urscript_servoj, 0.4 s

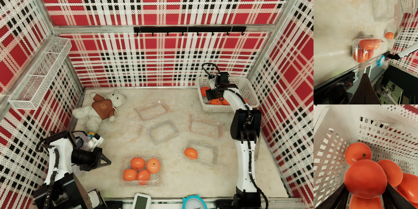R joints -1 146 130 -38 0 -15, 634 -311 72, 59 -1 -81, 20 -97 16, 64. L joints 28 72 51 -88 40 29, 158 267 154, 7 -69 -72, 8 -71 69, 0. Camera -120 55 890, 64 0 -77, -1 -100 0
servoj([-0.0125, 2.5461, 2.2734, -0.6653, 0.0059, -0.2633]) # right
rq_move(82) # right
servoj([0.4941, 1.2568, 0.8868, -1.5399, 0.6995, 0.5031]) # left
rq_move(255) # left

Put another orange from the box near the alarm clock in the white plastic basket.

servoj([-0.0129, 2.5440, 2.2468, -0.6318, 0.0028, -0.2672]) # right
rq_move(143) # right
